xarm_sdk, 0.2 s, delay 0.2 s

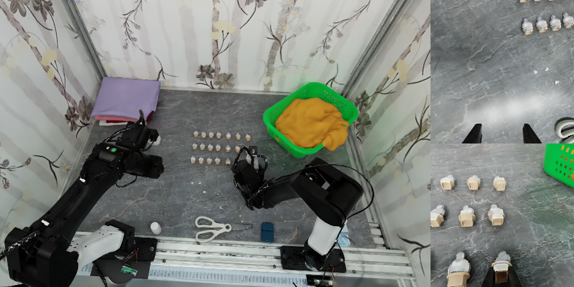R 331 -105 26, 85 -4 -53, -4 -100 2, 13. L 224 221 149, 34 -21 -91, -18 -97 16, 33. Camera -155 18 877, 56 1 -83, 5 -100 2
right.set_servo_cartesian([331.3, -104.9, 26.5, 178.1, -58.2, -0.5])
right.set_gripper_position(115)
left.set_servo_cartesian([223.7, 221.0, 149.4, 170.0, -21.8, -6.5])
left.set_gripper_position(296)

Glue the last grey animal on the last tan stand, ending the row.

right.set_servo_cartesian([335.4, -101.5, 27.6, 179.6, -58.9, -2.2])
right.set_gripper_position(70)
left.set_servo_cartesian([226.6, 239.4, 141.8, 179.5, -25.0, -13.5])
left.set_gripper_position(288)
